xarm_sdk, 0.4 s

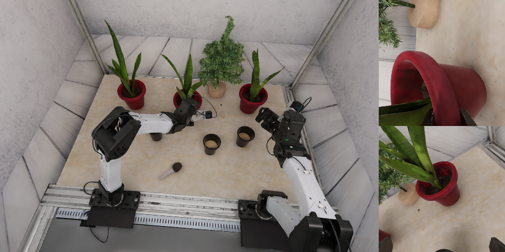R 328 -312 225, 90 -3 -43, -24 -86 -45, 95. L 420 22 108, 79 -19 -59, -61 -12 -78, 22. Camera -174 -5 881, 55 3 -84, 7 -100 1
right.set_servo_cartesian([328.1, -312.4, 225.0, -133.2, -51.5, -55.3])
right.set_gripper_position(848)
left.set_servo_cartesian([420.2, 22.3, 108.1, -126.9, -12.1, -94.4])
left.set_gripper_position(196)

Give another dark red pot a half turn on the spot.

right.set_servo_cartesian([328.1, -312.4, 225.1, -133.1, -51.6, -55.3])
right.set_gripper_position(847)
left.set_servo_cartesian([425.3, 8.6, 102.5, -126.8, -9.9, -66.9])
left.set_gripper_position(49)
